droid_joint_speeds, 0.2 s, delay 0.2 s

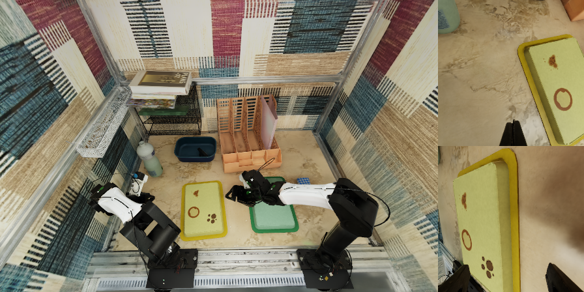R joints 51 95 51 -3 -14 59, 234 48 72, 22 66 -72, 4 -74 -67, 75. L joints 57 74 55 -72 41 67, 199 407 145, 53 -36 -77, -24 -93 28, 0. Camera -160 91 882, 66 3 -75, 1 -100 -3

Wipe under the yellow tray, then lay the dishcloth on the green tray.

[-0.19, -0.30, -0.02, -0.44, 0.22, -0.34, 0.18, 0.00, 0.00, 0.00, 0.00, 0.00, 0.00, 1.00]
